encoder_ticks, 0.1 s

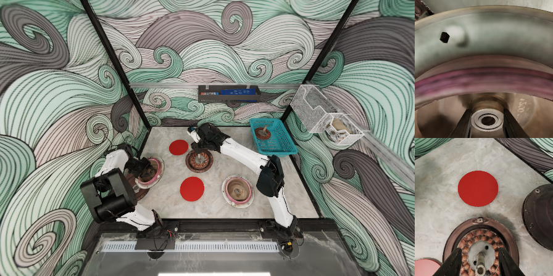R joints 46 127 118 -38 -1 0, 406 132 185, 46 50 -73, 74 -67 0, 40. L joints 30 95 67 -64 20 -22, 272 393 102, 15 -30 -94, 76 -58 31, 36. Camera -55 60 795, 65 0 -76, 0 -100 0
2576,3497,3393,1618,2042,2044,40,2385,3124,2811,1324,2272,1798,36

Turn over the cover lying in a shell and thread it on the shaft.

2577,3521,3391,1585,2044,2046,40,2379,3104,2802,1329,2327,1767,0
